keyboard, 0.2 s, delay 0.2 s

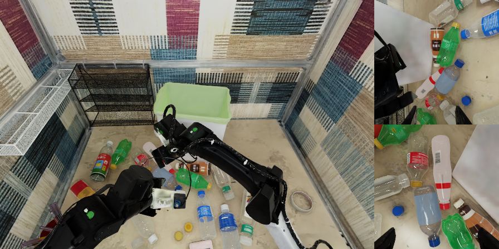R -67 612 445, -34 85 39, 78 2 63, 92. L -72 560 281, 40 66 64, -2 70 -71, 40. Camera 804, 1 71 70, 100 -1 0

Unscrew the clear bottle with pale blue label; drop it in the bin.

R> a1 f9 s3 k1 q2 l1 L> d2 r5 s4 i2 e1
